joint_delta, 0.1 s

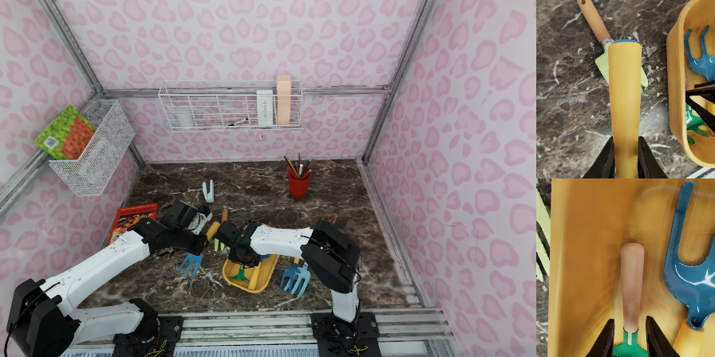R joints 60 105 69 -39 7 70, 208 15 41, 23 15 -96, -17 -97 -20, 31. L joints -33 68 50 -47 4 -8, 226 148 123, 32 -29 -90, -44 -89 13, 18. Camera -152 -79 873, 66 0 -75, -2 -100 -2

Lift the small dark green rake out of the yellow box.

R495519480532500489501 L500500500500500500482
